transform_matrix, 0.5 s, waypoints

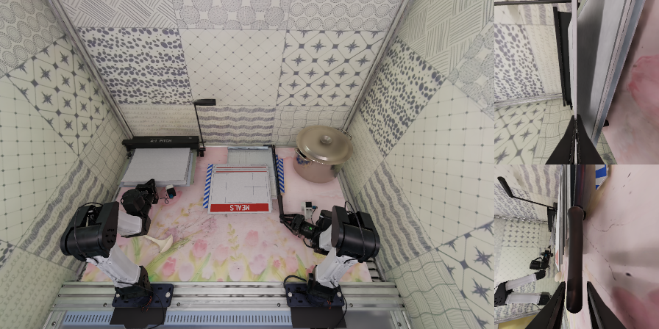R 274 -220 43, 55 79 -27, 0 -32 -95, 32. L 419 362 107, 98 8 -19, -20 2 -98, 2. Camera -121 -52 888, 64 -1 -77, 0 -100 1
right matrix: 0.835 -0.005 0.550 0.274 -0.523 -0.315 0.792 -0.220 0.169 -0.949 -0.266 0.043; gripper: 0.032
left matrix: 0.079 -0.196 0.977 0.419 -0.996 0.017 0.084 0.362 -0.033 -0.980 -0.194 0.107; gripper: 0.002

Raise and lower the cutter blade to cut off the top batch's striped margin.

right matrix: 0.838 -0.011 0.546 0.274 -0.522 -0.309 0.795 -0.220 0.160 -0.951 -0.264 0.043; gripper: 0.031
left matrix: 0.071 -0.192 0.979 0.416 -0.997 0.006 0.073 0.360 -0.020 -0.981 -0.191 0.096; gripper: 0.000
